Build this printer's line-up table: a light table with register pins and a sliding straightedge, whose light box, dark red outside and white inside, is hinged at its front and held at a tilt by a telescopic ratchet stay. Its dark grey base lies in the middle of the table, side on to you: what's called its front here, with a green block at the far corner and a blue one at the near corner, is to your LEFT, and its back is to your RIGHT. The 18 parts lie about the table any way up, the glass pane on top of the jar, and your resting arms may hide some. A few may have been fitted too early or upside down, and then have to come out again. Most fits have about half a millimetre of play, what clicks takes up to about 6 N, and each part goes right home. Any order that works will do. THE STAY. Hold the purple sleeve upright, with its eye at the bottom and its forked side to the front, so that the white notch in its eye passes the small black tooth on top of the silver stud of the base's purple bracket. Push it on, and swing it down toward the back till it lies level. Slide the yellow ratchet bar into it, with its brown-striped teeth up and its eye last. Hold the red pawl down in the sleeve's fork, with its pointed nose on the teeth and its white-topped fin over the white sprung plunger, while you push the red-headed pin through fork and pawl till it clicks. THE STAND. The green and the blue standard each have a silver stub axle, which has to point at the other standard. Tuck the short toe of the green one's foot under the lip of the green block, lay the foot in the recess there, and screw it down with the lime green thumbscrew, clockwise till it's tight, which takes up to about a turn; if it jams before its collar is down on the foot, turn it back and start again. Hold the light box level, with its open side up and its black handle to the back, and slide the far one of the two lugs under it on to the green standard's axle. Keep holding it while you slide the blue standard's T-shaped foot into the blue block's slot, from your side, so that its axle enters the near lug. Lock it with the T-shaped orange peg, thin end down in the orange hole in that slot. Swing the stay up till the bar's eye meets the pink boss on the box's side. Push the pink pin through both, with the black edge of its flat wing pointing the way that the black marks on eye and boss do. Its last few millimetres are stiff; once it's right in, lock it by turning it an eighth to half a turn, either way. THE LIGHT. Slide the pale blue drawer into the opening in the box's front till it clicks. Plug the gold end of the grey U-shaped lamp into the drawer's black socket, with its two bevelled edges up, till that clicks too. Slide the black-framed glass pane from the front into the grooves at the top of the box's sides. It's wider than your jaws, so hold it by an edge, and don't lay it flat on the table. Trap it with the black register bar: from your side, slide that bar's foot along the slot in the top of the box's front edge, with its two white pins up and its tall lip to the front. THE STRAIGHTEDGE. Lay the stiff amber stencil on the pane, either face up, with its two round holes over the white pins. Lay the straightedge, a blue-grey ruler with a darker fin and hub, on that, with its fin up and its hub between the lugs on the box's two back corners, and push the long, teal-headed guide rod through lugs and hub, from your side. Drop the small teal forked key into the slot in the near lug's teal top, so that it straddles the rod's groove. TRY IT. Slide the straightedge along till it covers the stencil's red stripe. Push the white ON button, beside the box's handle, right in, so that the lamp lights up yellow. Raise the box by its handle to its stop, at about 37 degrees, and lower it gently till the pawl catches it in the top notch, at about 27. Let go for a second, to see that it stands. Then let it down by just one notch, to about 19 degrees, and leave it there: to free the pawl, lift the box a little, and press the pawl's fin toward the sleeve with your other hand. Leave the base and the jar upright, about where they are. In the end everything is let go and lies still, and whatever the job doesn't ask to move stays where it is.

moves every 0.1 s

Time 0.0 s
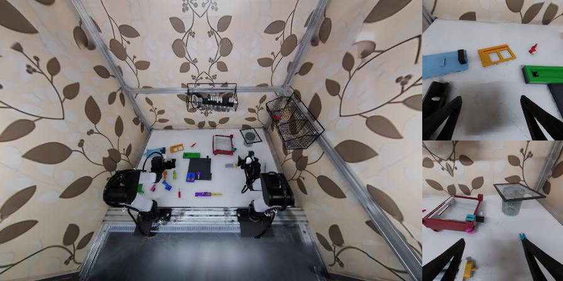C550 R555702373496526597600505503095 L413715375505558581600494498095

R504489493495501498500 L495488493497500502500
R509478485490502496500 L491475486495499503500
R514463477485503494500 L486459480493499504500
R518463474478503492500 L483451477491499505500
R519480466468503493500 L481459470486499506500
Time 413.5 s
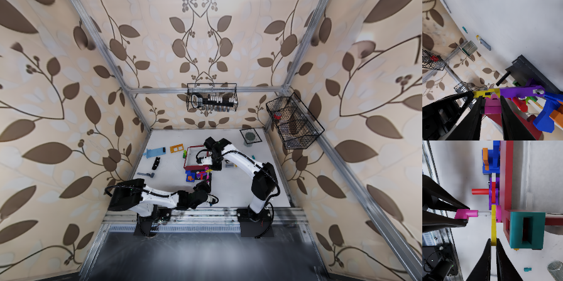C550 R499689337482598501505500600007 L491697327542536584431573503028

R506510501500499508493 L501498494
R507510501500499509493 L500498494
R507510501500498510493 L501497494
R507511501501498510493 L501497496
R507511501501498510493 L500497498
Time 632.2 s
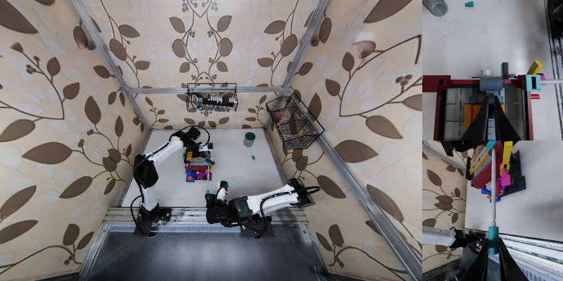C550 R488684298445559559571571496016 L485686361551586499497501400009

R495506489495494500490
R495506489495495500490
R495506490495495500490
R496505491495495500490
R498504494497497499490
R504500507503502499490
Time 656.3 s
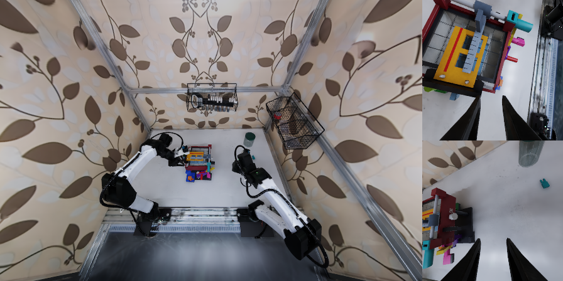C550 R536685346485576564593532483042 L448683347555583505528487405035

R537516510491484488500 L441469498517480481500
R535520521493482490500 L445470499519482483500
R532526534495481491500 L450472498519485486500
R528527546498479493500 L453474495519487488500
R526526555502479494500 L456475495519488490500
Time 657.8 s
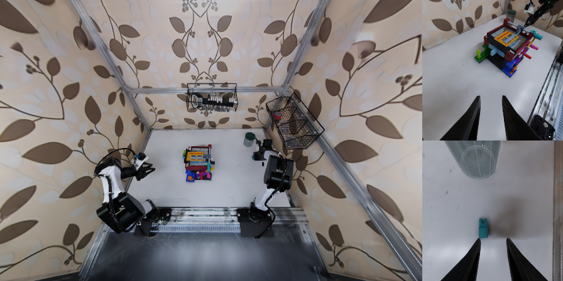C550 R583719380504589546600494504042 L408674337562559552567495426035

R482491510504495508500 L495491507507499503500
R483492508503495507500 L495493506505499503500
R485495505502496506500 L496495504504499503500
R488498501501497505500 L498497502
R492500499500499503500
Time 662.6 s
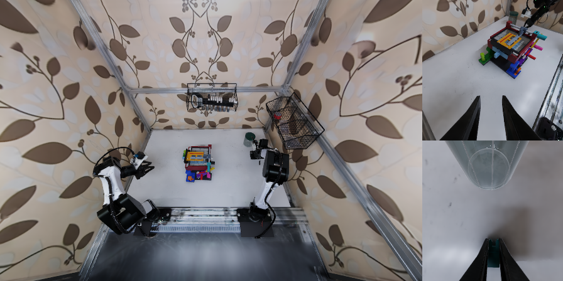C550 R578726388497588548600500507017 L407672339560558556568501426035

R500502498499500500484
R500502498499500500484
R500501498499500500484
R500502498
R500501498
R500501498
R500501498
R500501498
R500501498
hold
R500501498
hold
hold
R500501499
R500501499
R500501499
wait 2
R496491498 L512495497496506506500
R492481497 L524489494492513511500
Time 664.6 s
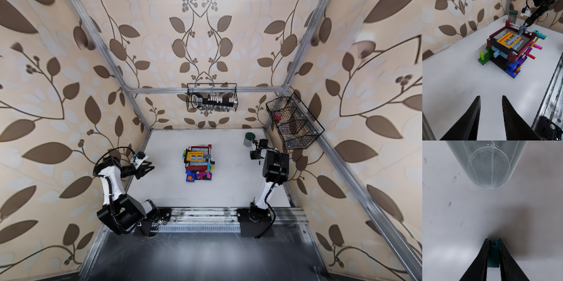C550 R578726387497588547600500507017 L409671339560560553565501424035

R480472495 L533483492491516517500
R469463493502500501490 L534482489491515520500
R456449489506504508490 L531486488492510520500
R448442482508508516490 L528487488494507521500
R442440472506512526490 L524488490497504520500
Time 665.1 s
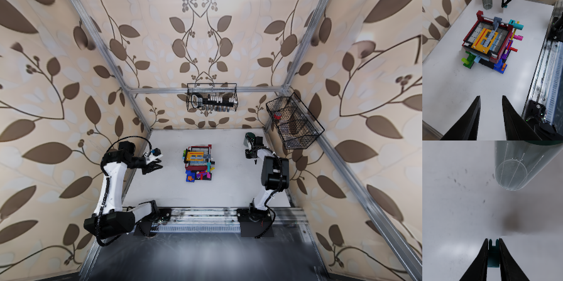C550 R564713382492588547600506506016 L425664335555577532541508409035

R437441467503514533490 L522487493500503519500
R433442464499514538490 L520486496503501518500
R431443462496513541490 L520485498506500517500
R430444460491512542490 L521484500509498515500
R430445458488512542490 L521483502511497514500
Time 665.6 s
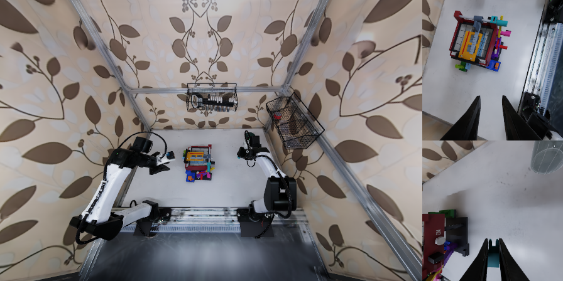C550 R539691370464580548588546491016 L438659329541587527526517405035

R429444457483510541490 L522481505514496511500
R430439459481509540490 L524478508517496509500
R432435461478508539490 L527476510519495506500
R433432461476507538490 L531474511522495504500
R433432459473506535490 L537469512525495499500
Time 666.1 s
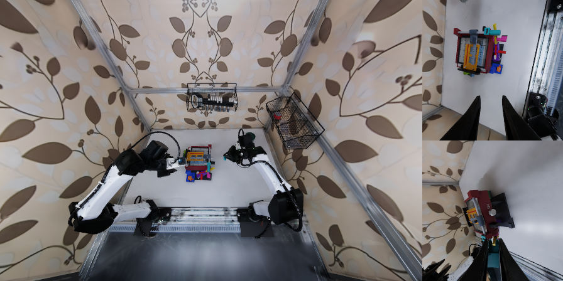C550 R513672355435569532560573466016 L450653325532587538514535407035

R433432457470504533490 L543465511527495494500
R435432457467503530490 L552458511529494485500
R437433458465501528490 L561452509531494477500
R445441464466500523490 L561451509528494471500
R452450468468499519490 L558454509523494468500
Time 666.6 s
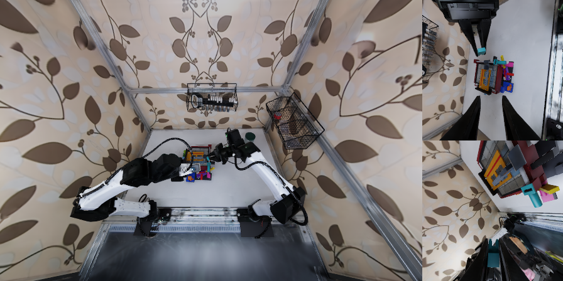C550 R488651341416554508538568437016 L471644322546568558514559420035

R471465479478500513490 L538463512516493474500
R486476488487500509490 L523469512511493479500
R496482495495501507490 L512474511507494485500
R497484497499500506490 L507481508505495488500
R498484498502499505490 L505484506504496491500
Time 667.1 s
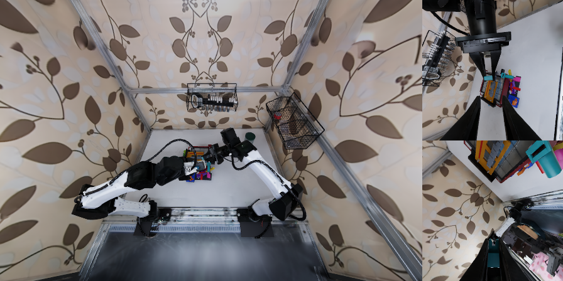C550 R484647338413550501533558425016 L478639324552556565525563426035

R498484498503499505490 L505486505504496491500
R498485499504499505490 L504487504503498493500
R499488499504499504490 L503490502502499494500
R499491499504499503490 L501492501501499496500
R500492499503499502490 L500495500
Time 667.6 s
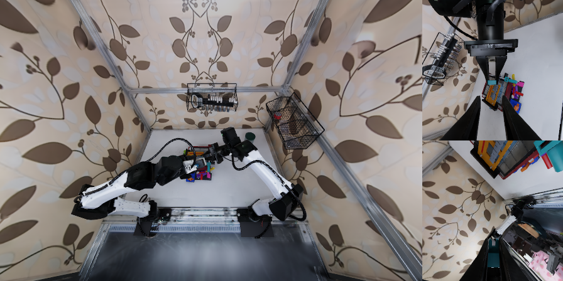C550 R483645338412547500531560426016 L479635325553550568531563429035

R501494499
R501497499
hold
hold
hold
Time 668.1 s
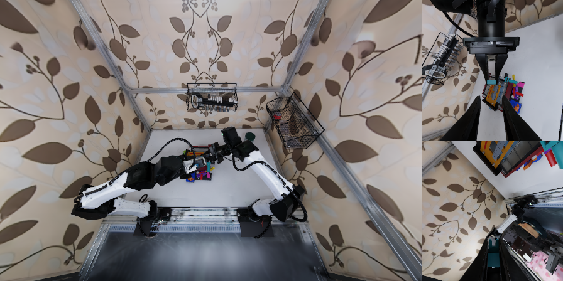C550 R483643337411546501531561427016 L479635325553550568532563429035

R500502501
R500502501
R500502501
R500502501
R500502501
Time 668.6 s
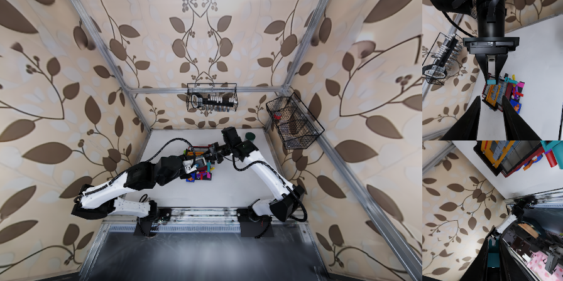C550 R483643337411546501531562428016 L479635325553550568532563429035

R500502501
hold
hold
hold
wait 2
L507504505500500499510
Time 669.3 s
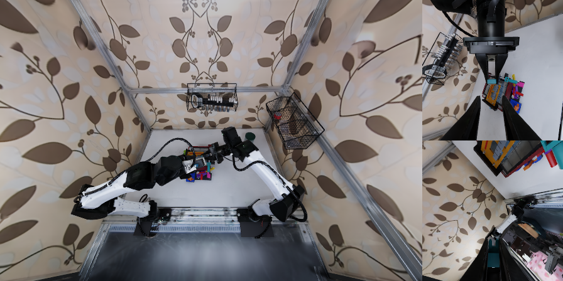C550 R483643337411546501531562428016 L479635325553550568531563429037

L511505509500500498510
L512506509500500498505
L512507510
L511508511
L508507509
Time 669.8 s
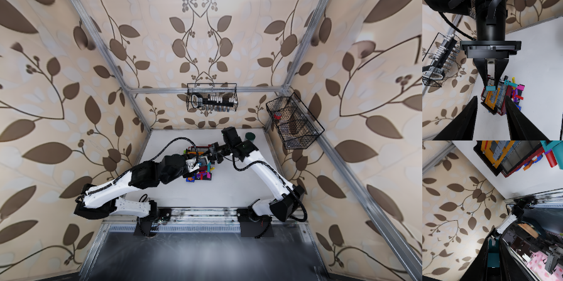C550 R483643337411546501531562428016 L482636327554550568532562428044

L508507509
L508507509
L508507509
L508509510
L508508509
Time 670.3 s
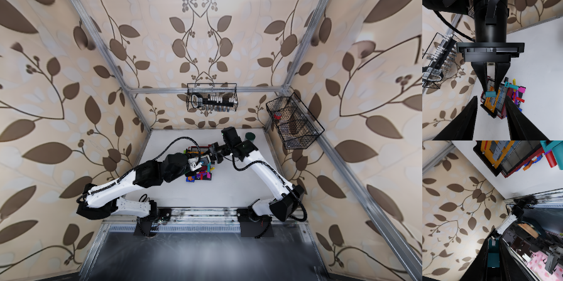C550 R483643337411546501531561428016 L484638329554550568533562428044

L507508510
L506506507
L505505506
L504504505
L503504505
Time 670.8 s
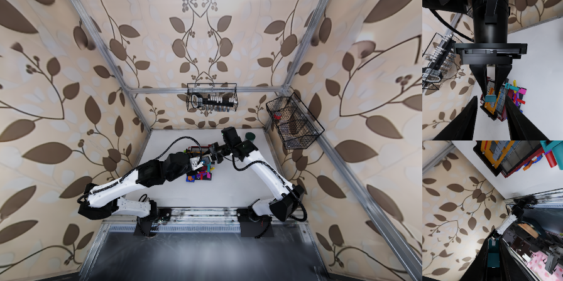C550 R483643337411546501531561428016 L485638330555550567532562428044

L502505505
L502505505
L502504503
L501501502
hold
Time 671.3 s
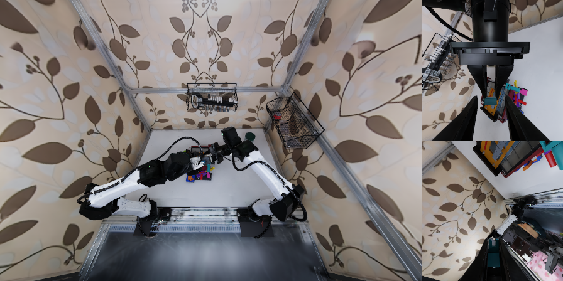C550 R483644337411546500531561428016 L485639331555549568532562429044

hold
hold
hold
L500500499500500500460
L500500499500500500460
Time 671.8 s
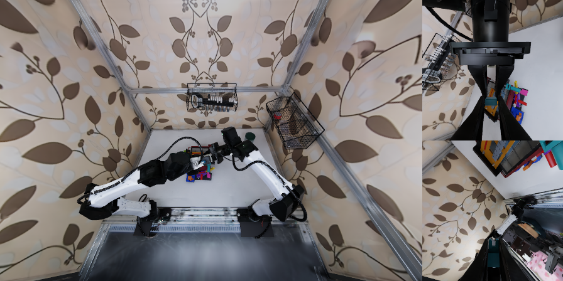C550 R483644337411546500531561427016 L486639331555549568532562429020

L500500500500500500478
L500500500500500500484
L500501500500500500484
L500500499500500500484
L500501499
hold
L499500500
hold
R500500500500500500516
R500500500500500500516
R501500500500500500514
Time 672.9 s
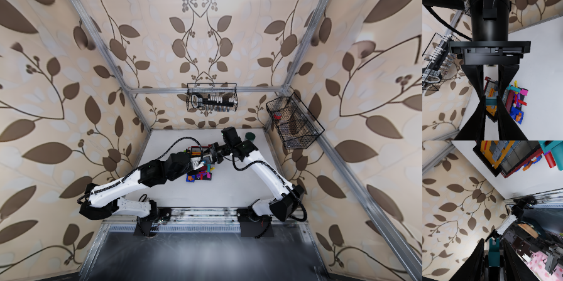C550 R483644337411546501532561428031 L486640331554550568532562429017

hold
R511495499
R521489499
R535485498505499499500 L501505503493493497490
R543482495510496499500 L503512507487486494490
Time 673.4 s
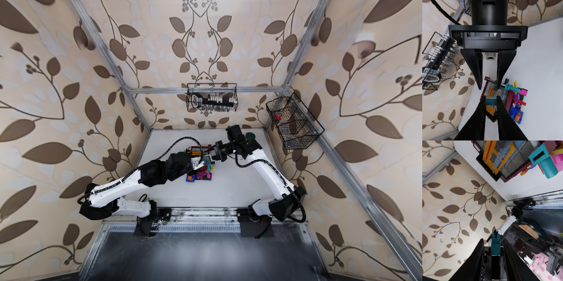C550 R490642340412548504530561427031 L486641331554551568535560428017

R549497489524491496500 L505521513480475490490
R552509485537487493500 L505527517476467488490
R552520482546483490500 L503530519475461485490
R551526484550481487500 L501530520476456483490
R549529489551479484500 L499530521479453482490
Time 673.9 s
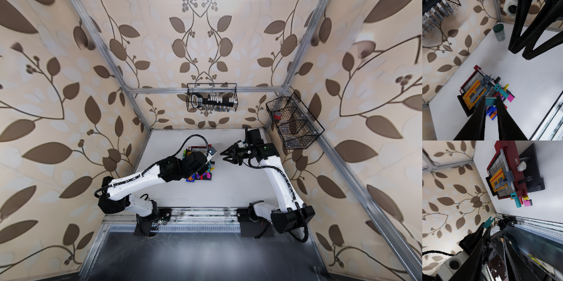C550 R512646338417553519544582464031 L491652337536564568568532434017

R547530491551477482500 L498530522481451481490
R545530491550476481500 L496532523485449481490
R543529490549475480500 L496533523489448482490
R541526489547474480500 L494533519493455485490
R538524489545474480500 L492533516496462488490
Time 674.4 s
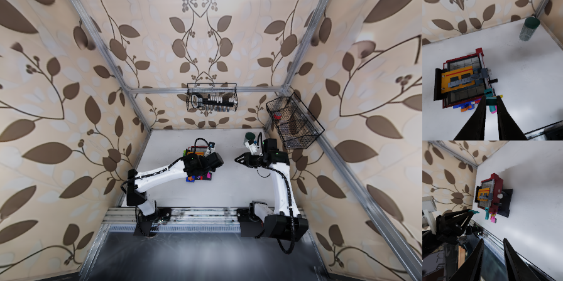C550 R533659337427559535567572520031 L495666344512572568597505477017

R536523488543474480500 L489529511499474493490
R534523488542473479500 L489526508501483497490
R533522488541473479500 L490520506502490500490
R532522490540473478500 L493511506502494501490
R529522491538475479500 L495503506503495501490
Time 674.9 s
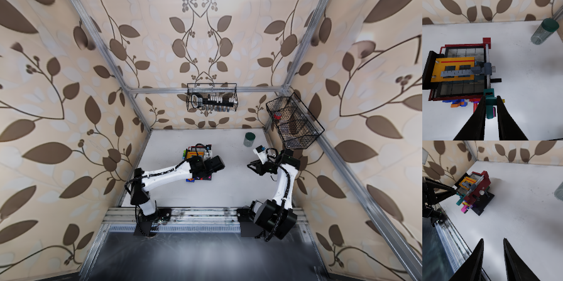C550 R552671335436560547573529562031 L493673345506573568600498493017

R526520492536476480500 L495500506503496502490
R512510493526481487500 L494501505502497503490
R500502494516486494500 L494501505502497503490
R491497494509491500500 L494502504502498503490
R489496494504495504500 L495502503501498503490
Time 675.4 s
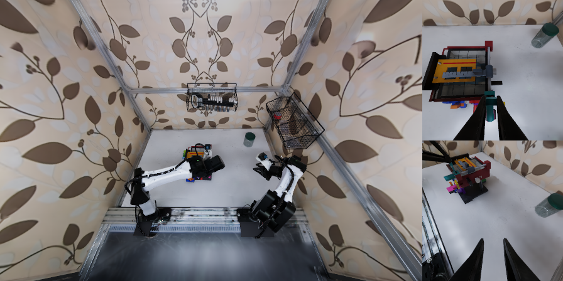C550 R560676334439560552563497577031 L492673346505571570600498496017

R489497495501497506500 L497503501500499503490
R489497495499499507500 L498504500
R491498495499500507500 L498502500
R494498497499500505500
R497498498 L500498500
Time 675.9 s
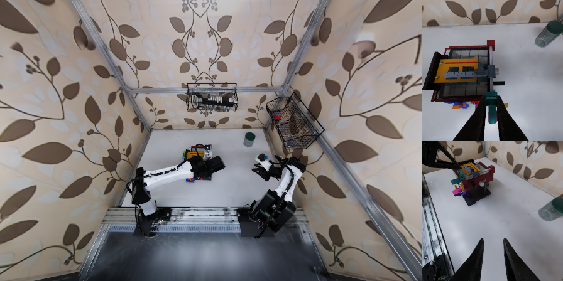C550 R557675333435556551562500579031 L492674346502572570600501496017

R499499499 L500498499
R500500500 L501497499
L501497499
L501497500
L501498500
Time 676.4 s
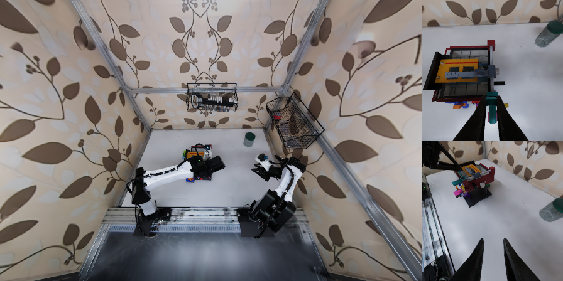C550 R557675333434556551561500579031 L491674346502572570600501497017

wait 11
L501500500
L501502500499500499490
L501503501
L500505501498500500490
L500505501
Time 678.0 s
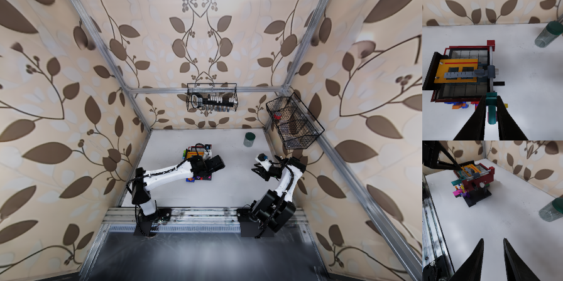C550 R557675333435556551562500579031 L492674347502572569600500497017

L500505500
L500504499
L500504499
L500504499
L500504500
L500503500
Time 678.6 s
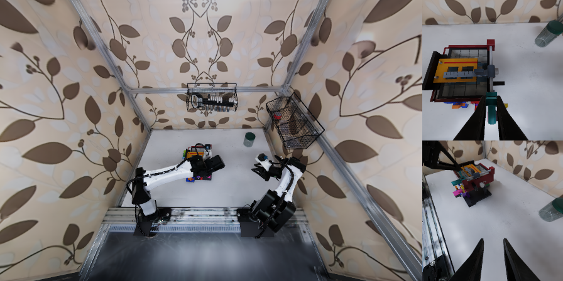C550 R557675333435556551562500579031 L492674346502573569600500497017

L500503500
L500503500
L500503500
L500503500
L500503500
L500503500
L500503500
L500503500
L500502500
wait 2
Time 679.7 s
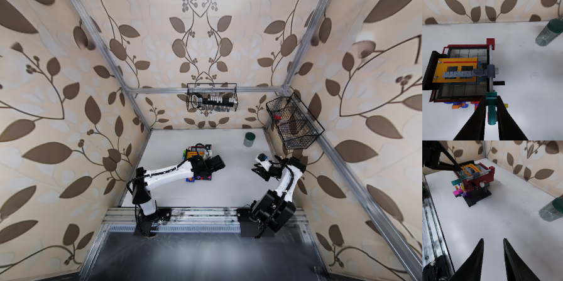C550 R557675333435556551562500579031 L492675346502573568600500496017

hold
L499502500
L499503500
L499505500
L500505500
L500505499
L500504499
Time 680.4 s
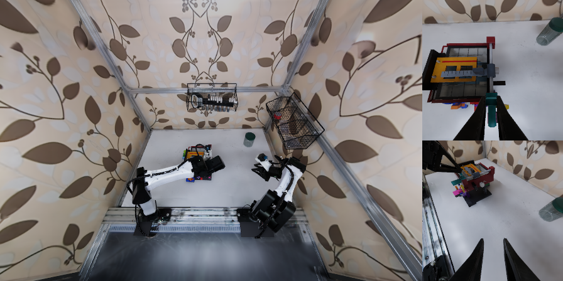C550 R557675333435556551562500579031 L492677347502573568600501497017

L500503499
hold
hold
hold
L499504499
L499506499499500500490
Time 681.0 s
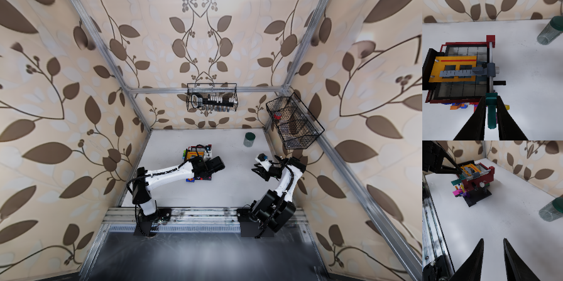C550 R557675333435556551562500579031 L492678346502573568600501497017

L499506499
L499506499
L499508499
L499507498
L499506498
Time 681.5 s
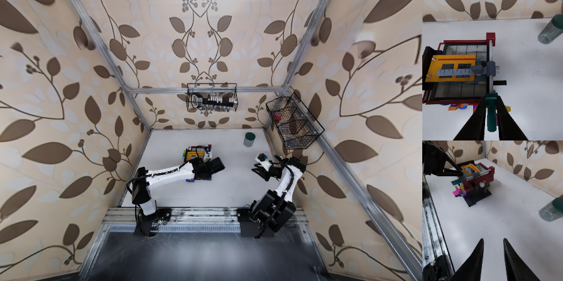C550 R557675333435556551562500579031 L492680347502573568600501497017

L499506498
L499506498
L499506498
L499506498
L499506498
L499506498
L499506498
L499502499499500501528
L500499499500500500528
L500499499500500500522
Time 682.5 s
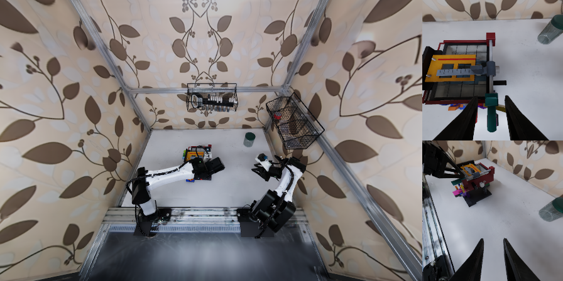C550 R557675333435556551562500579031 L492680347502573568600500497044

hold
hold
hold
L499500499
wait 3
L499492492499500500500
L498485485
L498473488489502493500
L501463493479503485500
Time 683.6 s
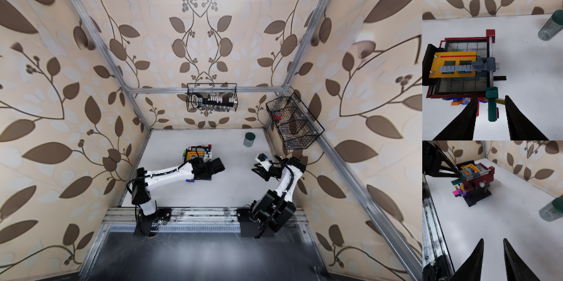C550 R557675333435556551562500579031 L492677344503577564600499496044

L501461501474505479500
L497465505472506478500
L498480497480508485500
L503488489487508491500
L505492485493507495500
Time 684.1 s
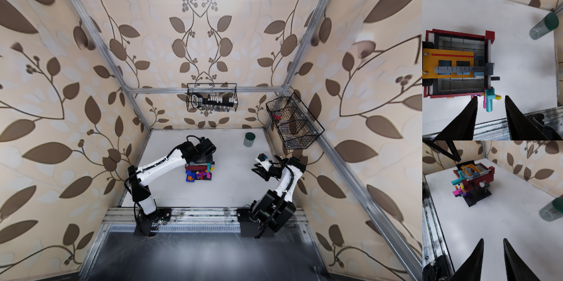C550 R557675333435556551562500579031 L490670348519588543598480498044

L505490489497505496500
L504488493499504496500
L504487495500503496500
L503487496501502496500
L502489497502502497500
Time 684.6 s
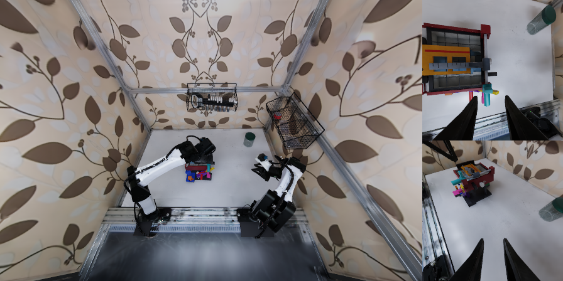C550 R557675333435556551562500579031 L491668346523589540597477495044

L501493499
L501497500
L501501502
L501501502
L501502502
L501501502
L501501502
L501501502
L501501502
L501502501
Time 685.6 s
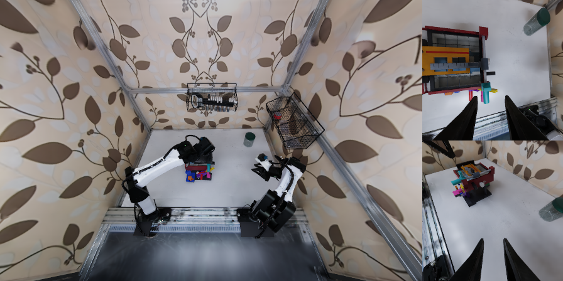C550 R557675333435556551562500579031 L491666345524588541597476494044

L500502501
L500502501
L499502501
L499502500
L499502500
L499502500
L499502500
L499502500499499501460
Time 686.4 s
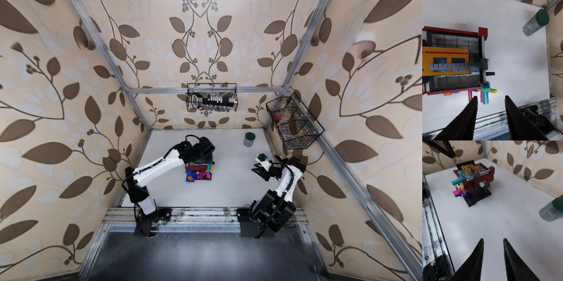C550 R557675333435556551562500579031 L491666346525588541597476494033

L499502500499499501460
L499502500499499501478
L499502500
L499502500
L499502500
L500508500
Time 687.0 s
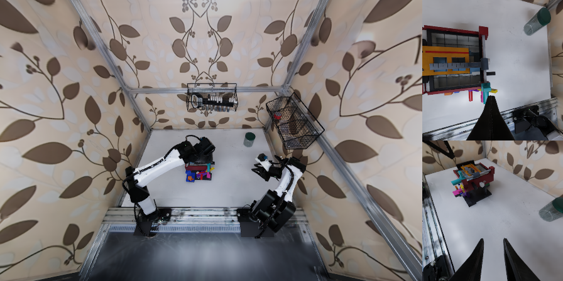C550 R557675333435556551562500579031 L491667345524588541597476494000

L500513500
L500519500
L501522500
L502515501501500497500
L503508502502500496500
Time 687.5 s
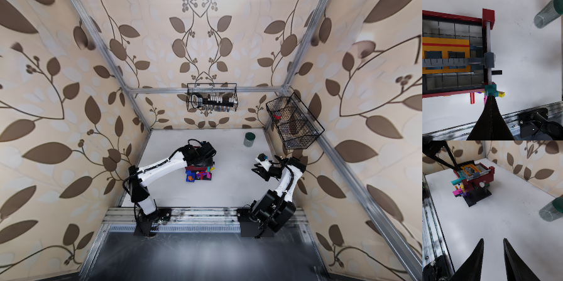C550 R557675333435556551562500579031 L491677345520590538598481495000

L502503501502500496500
L501501500501501497500
L500504499
L499506498500501499500
L498509497499501500500
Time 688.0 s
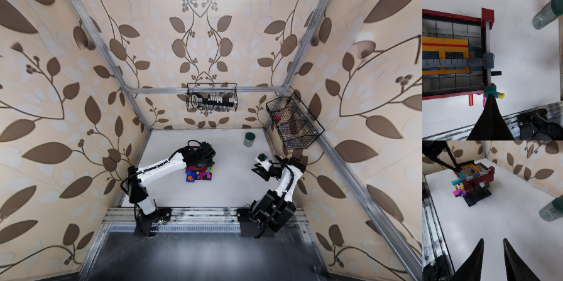C550 R557675333435556551562500579031 L491677345522589540598479495000

L497512496
L497514496497501502500
L496517495496501503500
L495519494496501504500
L495522493495501505500
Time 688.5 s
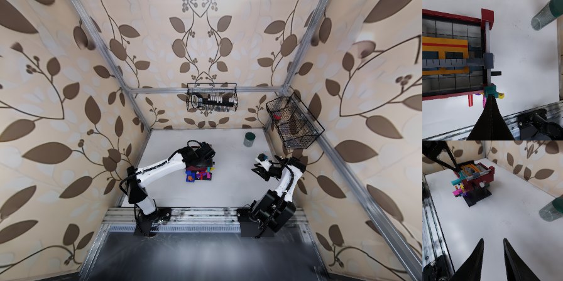C550 R557675333435556551562500579031 L491677345523589540597478495000

L495522493495501505500
L494522494495501505500
L494522494495501505500
L494522494495501505500
L494522493495501505500
L495522493495501505500
L494522493495501506500
L494522494495501506500
R487498500496494495500 L495499497497501503500
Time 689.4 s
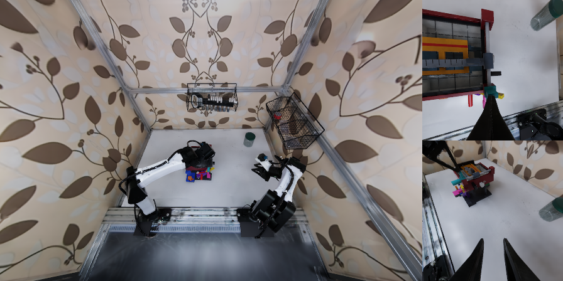C550 R557675333434556550561501579031 L491677345523589540597477495000

R474497500492488491500 L496476501500502500500
R464494502491485486500 L471478498496511505500
R466491505493487483500 L448483495492520508500
R468492507496491483500 L422495489488527509500
R469493510499495484500 L413498482487533505500
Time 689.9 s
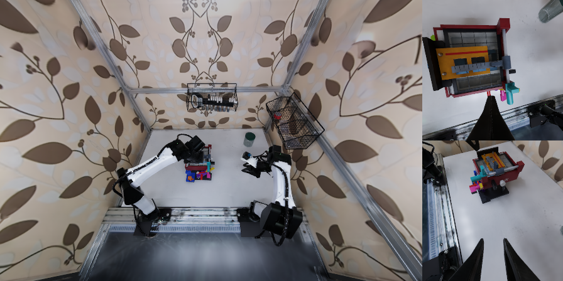C550 R540674331434570527539502592031 L474672348520593531598484485000

R467494514501497485500 L420500476491536498500
R465492520504498486500 L431500475495537492500
R457492529505497488500 L445500476500536488500
R450493539505496489500 L454498480505534485500
R441498551503495491500 L462497482510531484500
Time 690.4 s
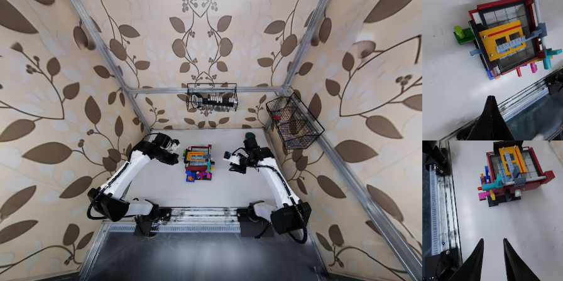C550 R521674333443581514522499597031 L442673344533592520588477459000

R436501559502494492500 L465496483514528483500
R434501562502493494500 L469495485518525484500
R433500560502492495500 L472494486521523484500
R440499552503492496500 L475493488524521486500
R447499542502492496500 L476492489526519487500
